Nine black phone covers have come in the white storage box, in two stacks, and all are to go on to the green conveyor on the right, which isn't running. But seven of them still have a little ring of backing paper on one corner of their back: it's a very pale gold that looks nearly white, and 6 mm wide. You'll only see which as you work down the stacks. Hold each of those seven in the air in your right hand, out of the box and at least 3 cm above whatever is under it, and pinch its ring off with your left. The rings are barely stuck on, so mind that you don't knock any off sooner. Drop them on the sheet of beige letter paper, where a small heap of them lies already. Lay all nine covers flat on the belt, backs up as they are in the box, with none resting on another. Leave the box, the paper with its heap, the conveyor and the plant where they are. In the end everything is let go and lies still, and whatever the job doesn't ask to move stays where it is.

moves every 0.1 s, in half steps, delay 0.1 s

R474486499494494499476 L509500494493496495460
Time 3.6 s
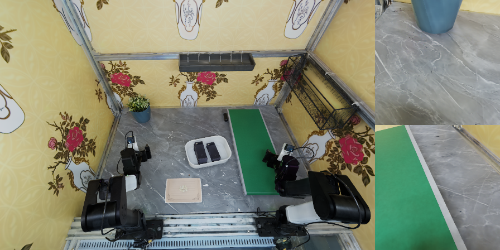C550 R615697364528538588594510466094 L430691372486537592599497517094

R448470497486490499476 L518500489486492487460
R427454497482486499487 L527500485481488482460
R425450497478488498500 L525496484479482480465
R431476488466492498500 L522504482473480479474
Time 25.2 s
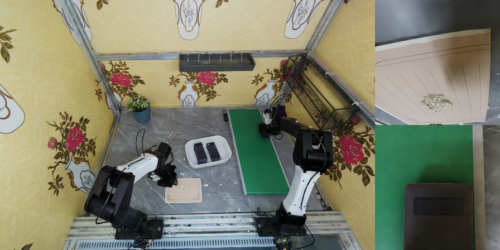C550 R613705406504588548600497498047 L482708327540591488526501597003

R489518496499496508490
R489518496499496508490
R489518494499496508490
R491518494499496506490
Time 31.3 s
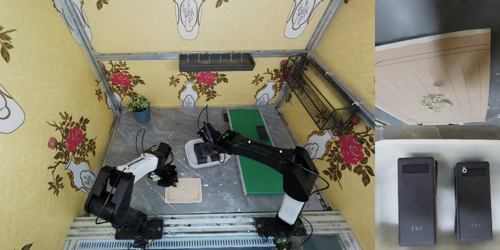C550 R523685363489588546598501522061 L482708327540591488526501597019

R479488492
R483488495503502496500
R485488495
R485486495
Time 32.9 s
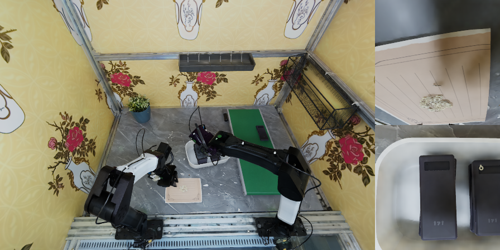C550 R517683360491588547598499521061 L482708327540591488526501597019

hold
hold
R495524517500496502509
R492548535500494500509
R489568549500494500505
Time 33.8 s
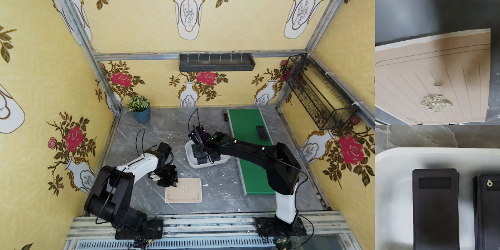C550 R515694368491587548597498522069 L482708327540591488526501597019

R493548515498494502500
R498542514498494502500
R500536510
R501532508
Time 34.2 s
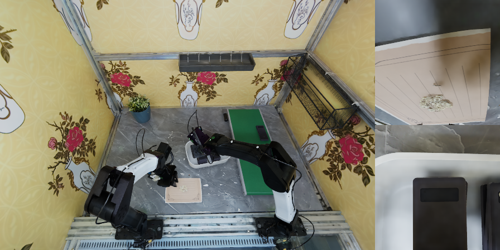C550 R514699370490587548597498523069 L482708327540591488526501597019

R501532506
R501534506
R503536505
R504530503
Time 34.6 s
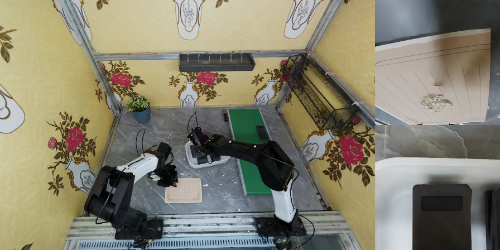C550 R514701371490587548597498524069 L482708327540591488526501597019

R504524501
R504518499
R504516499
R505518497
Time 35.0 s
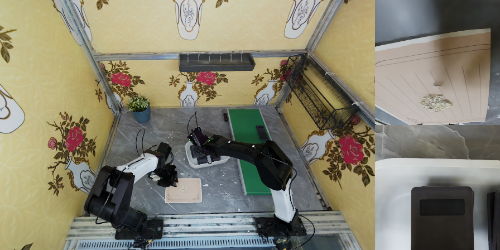C550 R513702372490587548597498524069 L482708327540591488526501597019

R507518497
R505516497
R502510498
hold
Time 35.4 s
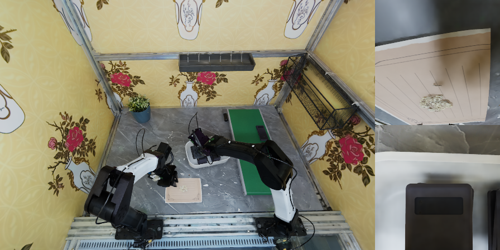C550 R514704372489588547597499525069 L482708327540591488526501597019

hold
hold
hold
hold
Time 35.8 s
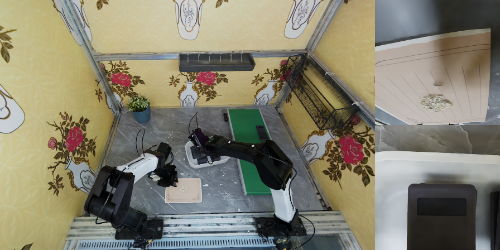C550 R514704371488588546597499526069 L482708327540591488526501597019

R504500501500502500460
R506500501500502500460
R506500501500500500460
R504498501500500500460
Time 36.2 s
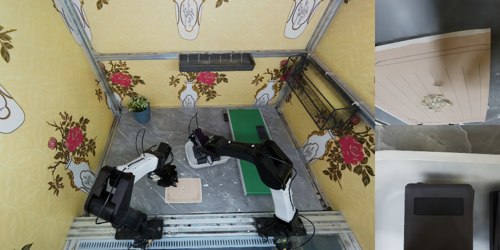C550 R514704372488588546597499526047 L482708327540591488526501597019

R504486501500500500460
R504474501500500500460
R512432492
R519388483
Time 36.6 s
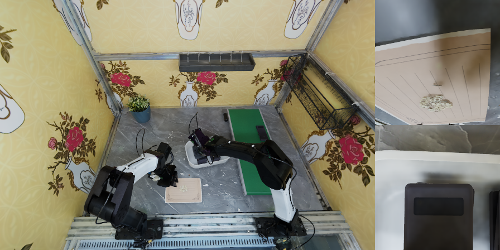C550 R514704371489588546597499526047 L482708327540591488526501597019

R550388485500504500490
R568396494505506505490
R589426500505508505490
R570462496
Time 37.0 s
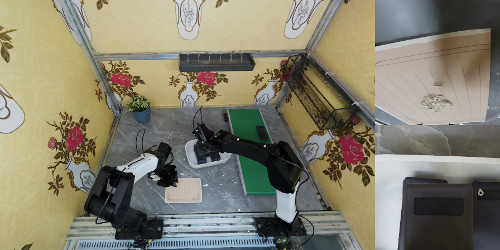C550 R523692371490588546597499522047 L482708327540591488526501597019

R564480495500504500490
R563480497
R578476498505502505490
R558464506509502508490
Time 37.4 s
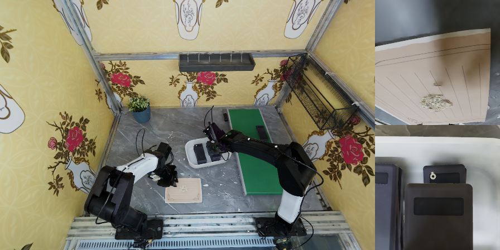C550 R536695369495590543598496519047 L482708327540591488526501597019

R555460512511502508490
R555466512511502508490
R570474506509502508490
R555472508509502508490
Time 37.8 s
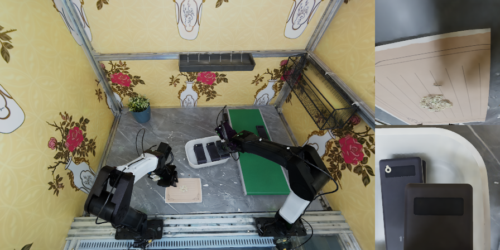C550 R546695370495590544599497516047 L482708327540591488526501597019

R555468510511502506490
R555470510511500506490
R570474508509500506490
R553472510509500506490
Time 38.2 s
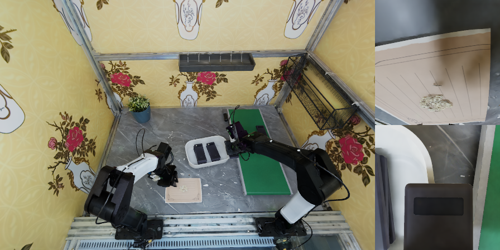C550 R560696370497590544599498512047 L482708327540591488526501597019

R553472512509500506490
R555474510511500506490
R570476508509500506490
R557474508509500504490
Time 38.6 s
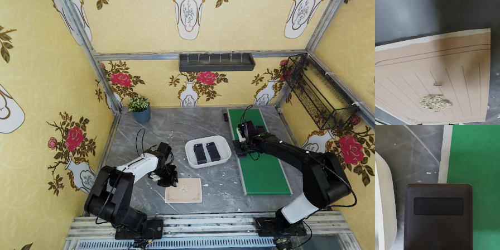C550 R571696370498590543600499508047 L482708327540591488526501597019

R553474512511498504490
R555476510511498504490
R570478508509500504490
R555476510509500504490
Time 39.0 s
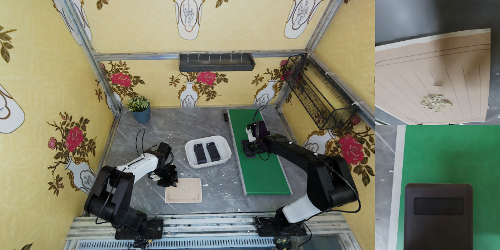C550 R583697371499590543600499505047 L482708327540591488526501597019

R553474512512498502490
R555476510512496502490
R569478510511498504490
R555476510510500502490
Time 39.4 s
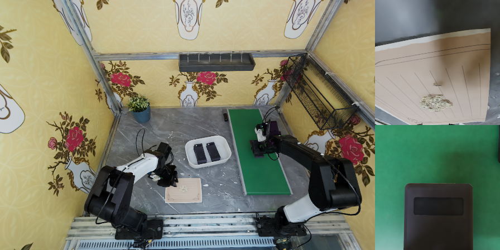C550 R595698371500590544600499502047 L482708327540591488526501597019

R551478511510498502490
R553484512510496502490
R563486513510498502490
R557488512508498501490
